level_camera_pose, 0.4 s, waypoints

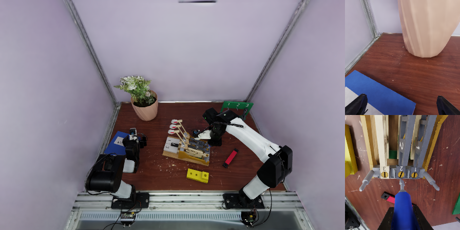R 217 713 388, -1 100 8, 17 -7 98, 23. L -257 789 482, -18 28 94, 98 8 17, 86. Camera 884, -1 77 64, 100 1 0
R554678347499600508517493598023 L436697371482528594598508517086

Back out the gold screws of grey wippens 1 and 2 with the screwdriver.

R553679346501600504547496588012
